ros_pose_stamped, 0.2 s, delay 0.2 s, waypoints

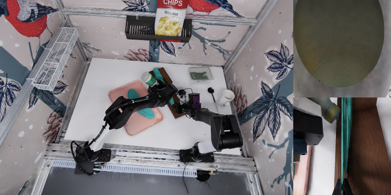R 319 -194 45, 52 51 -68, 39 -86 -33, 2. L 438 -52 138, 91 29 -30, -42 68 -61, 62. Camera -151 11 969, 50 -2 -87, 0 -100 2
right_pose: {position: {x: 0.3190, y: -0.1944, z: 0.0448}, orientation: {x: -0.908, y: -0.134, z: -0.323, w: 0.232}}
right_gripper: {position: 0.0020}
left_pose: {position: {x: 0.4385, y: -0.0518, z: 0.1383}, orientation: {x: -0.387, y: 0.707, z: -0.111, w: 0.582}}
left_gripper: {position: 0.0623}

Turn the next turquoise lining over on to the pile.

right_pose: {position: {x: 0.3197, y: -0.1933, z: 0.0459}, orientation: {x: -0.905, y: -0.134, z: -0.329, w: 0.235}}
right_gripper: {position: 0.0011}
left_pose: {position: {x: 0.4396, y: -0.0493, z: 0.1403}, orientation: {x: -0.386, y: 0.705, z: -0.113, w: 0.585}}
left_gripper: {position: 0.0223}
